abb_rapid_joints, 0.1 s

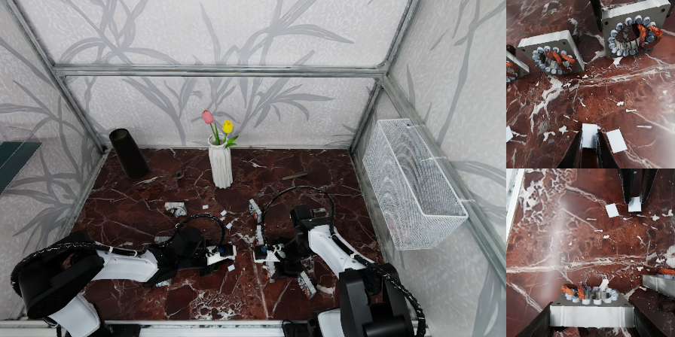R joints 11 79 41 -51 -32 -87, 186 -178 60, -8 54 -84, 99 14 0, 67. L joints -49 98 34 27 17 29, 219 -35 36, 24 -76 -60, -97 -14 -21, 14. Camera -102 -110 867, 64 -1 -76, 0 -100 1
T_ROB_R: MoveAbsJ [11.1,79.0,41.2,-50.9,-32.2,-87.1], vmax, fine, tool0;
T_ROB_R: g_MoveTo 67.2;
T_ROB_L: MoveAbsJ [-49.2,98.5,33.8,27.1,17.4,29.4], vmax, fine, tool0;
T_ROB_L: g_MoveTo 13.7;

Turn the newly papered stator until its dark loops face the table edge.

T_ROB_R: MoveAbsJ [11.2,77.3,43.7,-54.9,-32.4,-87.0], vmax, fine, tool0;
T_ROB_R: g_MoveTo 59.1;
T_ROB_L: MoveAbsJ [-52.1,98.6,30.5,42.4,19.9,40.2], vmax, fine, tool0;
T_ROB_L: g_MoveTo 12.6;
